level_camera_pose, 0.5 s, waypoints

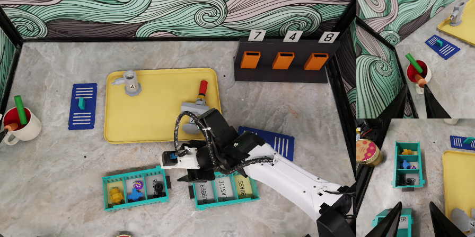R 8 793 228, -64 76 -4, -14 -6 99, 56. L -480 752 325, 18 56 81, 82 37 -43, 35. Camera 901, 0 90 43, 100 0 0
R502698307436576496486494599056 L380688331518556581582537457035

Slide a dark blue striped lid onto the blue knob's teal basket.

R506703302441580489484502599055 L390677335515555582589529464036
